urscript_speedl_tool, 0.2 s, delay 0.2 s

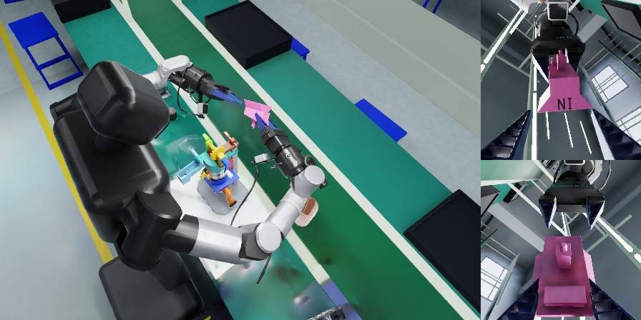R 68 832 704, -53 -7 85, -58 -69 -43, 43. L -16 840 778, 73 -5 -68, 51 70 50, 67. Camera 1228, 0 84 53, 100 0 0

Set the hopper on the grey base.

speedl(in_tool([0.001, -0.003, 0.002, 0.01, -0.01, 0.00]), a=5) # right
rq_move(186) # right
speedl(in_tool([0.005, -0.004, 0.050, 0.00, 0.00, 0.00]), a=5) # left
rq_move(91) # left
